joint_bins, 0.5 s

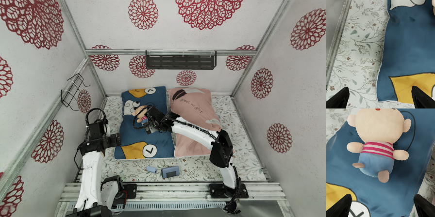R joints 55 121 111 -48 14 22, 336 114 178, 52 29 -80, 50 -87 1, 92. L joints 15 52 46 -50 2 4, 235 359 174, 56 10 -82, 17 -99 0, 92. Camera -127 64 892, 64 -1 -77, -1 -100 1

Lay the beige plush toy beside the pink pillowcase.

141 153 135 154 161 159 254 129 128 128 129 128 129 254
